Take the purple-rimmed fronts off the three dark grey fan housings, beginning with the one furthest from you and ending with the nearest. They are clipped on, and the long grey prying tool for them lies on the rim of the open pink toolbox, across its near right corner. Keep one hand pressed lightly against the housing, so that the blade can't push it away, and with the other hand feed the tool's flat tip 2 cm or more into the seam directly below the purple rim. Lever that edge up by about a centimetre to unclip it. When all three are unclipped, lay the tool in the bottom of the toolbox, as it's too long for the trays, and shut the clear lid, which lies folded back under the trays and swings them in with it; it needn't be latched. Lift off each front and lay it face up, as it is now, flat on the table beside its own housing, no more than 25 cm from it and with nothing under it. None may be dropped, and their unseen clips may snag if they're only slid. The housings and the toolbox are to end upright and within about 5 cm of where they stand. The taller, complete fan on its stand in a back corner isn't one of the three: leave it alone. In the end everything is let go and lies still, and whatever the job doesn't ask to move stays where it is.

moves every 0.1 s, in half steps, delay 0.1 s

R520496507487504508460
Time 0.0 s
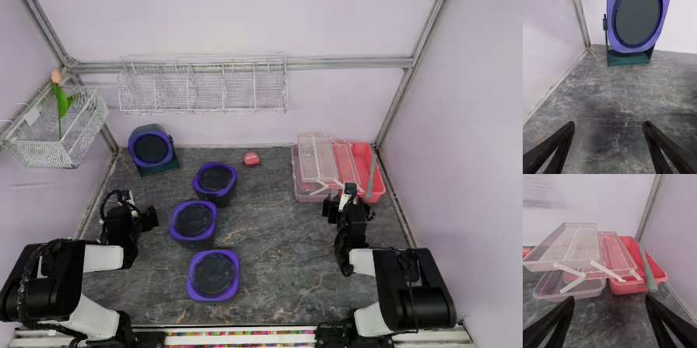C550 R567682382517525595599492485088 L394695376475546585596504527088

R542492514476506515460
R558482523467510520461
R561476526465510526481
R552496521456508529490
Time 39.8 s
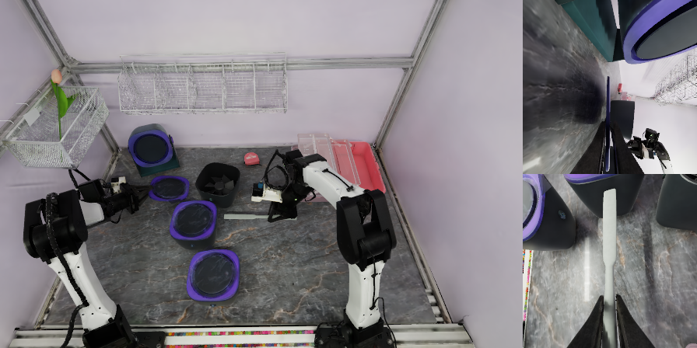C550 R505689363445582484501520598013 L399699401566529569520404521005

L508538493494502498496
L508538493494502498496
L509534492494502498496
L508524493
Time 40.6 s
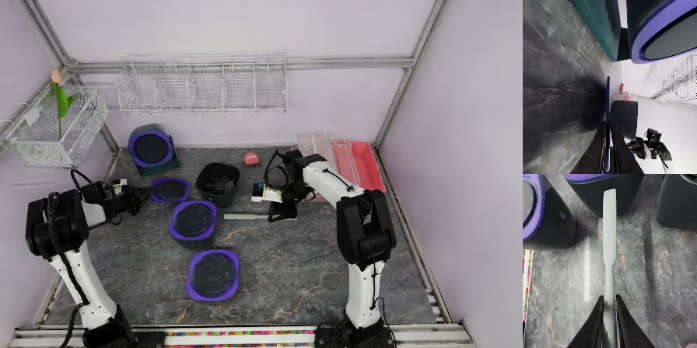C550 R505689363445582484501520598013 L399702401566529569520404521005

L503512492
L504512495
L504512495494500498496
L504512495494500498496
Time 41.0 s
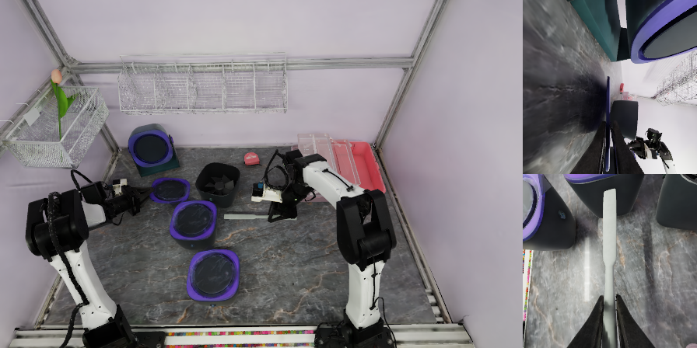C550 R505689363445582484501520598013 L399702401566529569520404521005

L502512494494500498496
L504512495494500498496
L502512494494500498496
L502510494494500498496
L502510494494500498496
L502510494
L502510497
R492500497497500498490 L504510498490500503540
R484502495492500497490 L506508499487500508540
R476502492488500496490 L504496505490500513540
R500500500500500500490 L500500500500500500518
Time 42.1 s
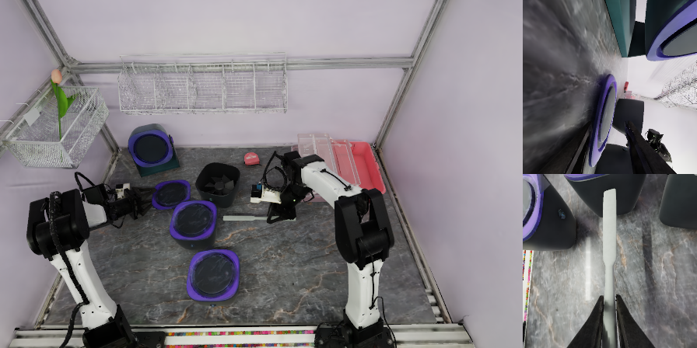C550 R504690363446582481500522597013 L401705399568533566519406527045

R500500500500500500490 L500500500500500500512
R504496501 L498508499
R502492501 L498510499
R505492504 L497510500
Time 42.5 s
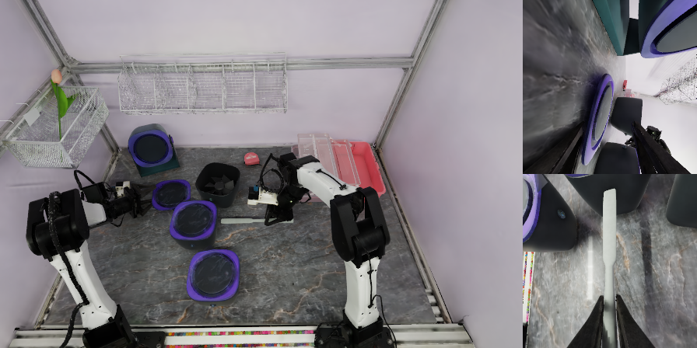C550 R503692362447582479500524597013 L401704399569532565521405525058

R498482503500504500490 L496504499
R492472504496506499490 L496498499
R492474504496506499490 L497500500492496504500
R492476504 L499500502488494509500
R496486499 L499500502483494512500
R498490499 L500502503480492517500
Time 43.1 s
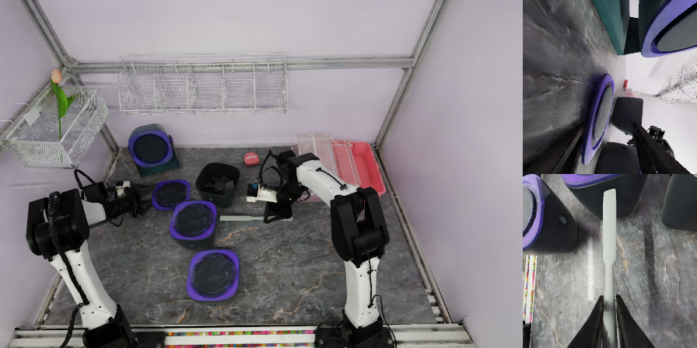C550 R502690362447582480501525597013 L401704399568534565522406525058

R497490500 L500502503478492519500
R499490502 L499502502477492520500
R498490503 L499502502479492522500
R499494502 L499502502479492522500
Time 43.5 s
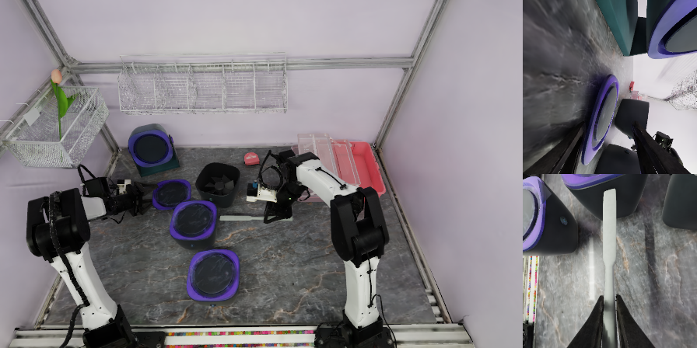C550 R502689362447582479502526597013 L402704400565543562529410532058

R498496499 L486500489482492517500
L474498478487492510500
L462498467490492507500
L456496462492492507500
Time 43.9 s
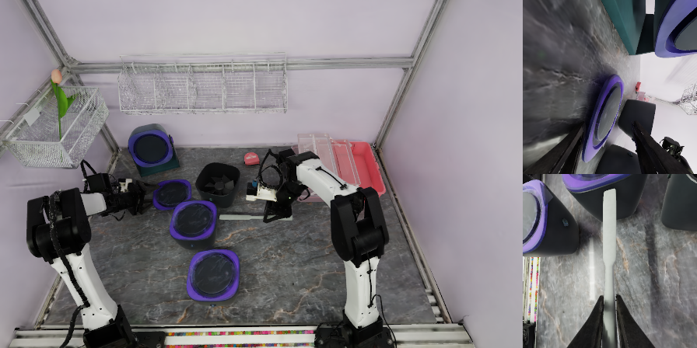C550 R502689362447582479503526596013 L402704399563550560535414537059

L460494457498496506460
L464490458503500510460
L489472462518514513468
L506446475534526518489
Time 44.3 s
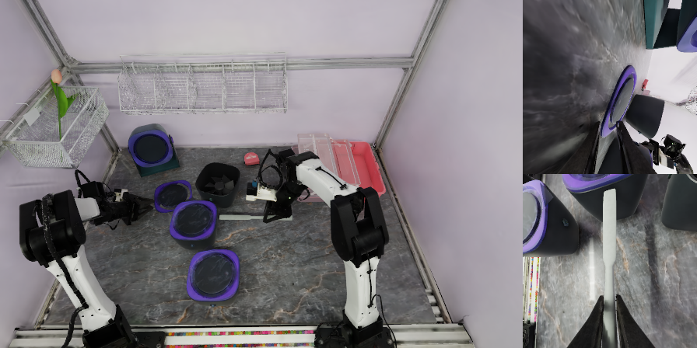C550 R502689362447582479503526596013 L399709390563555555534417543017

L520438473543534520494
L524426478550540520500
L527420480556542519500
L529414484560544517500
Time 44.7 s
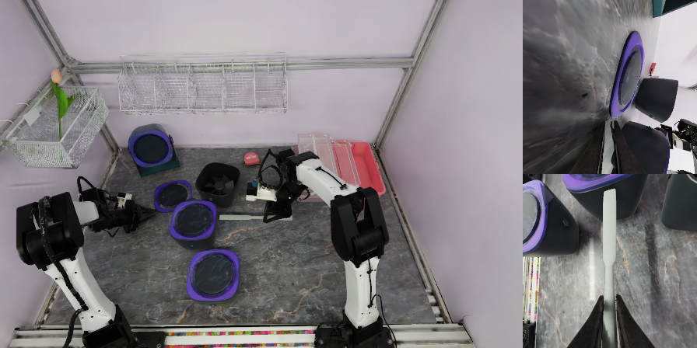C550 R502689362447582479503526596013 L403710381568555548545417532006

L532408487562546517500
L532406487565546517500
L535408486566546515500
L538412483565548514500
